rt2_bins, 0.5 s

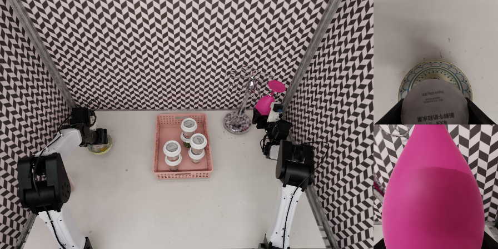R 613 -408 140, 99 11 4, 11 -99 -11, 82. L 483 369 90, 52 7 -85, 13 -99 0, 68. Camera -104 -26 884, 64 -1 -76, -1 -100 1

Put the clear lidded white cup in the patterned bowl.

0 128 127 128 128 128 128 42 127 128 125 128 127 128 78
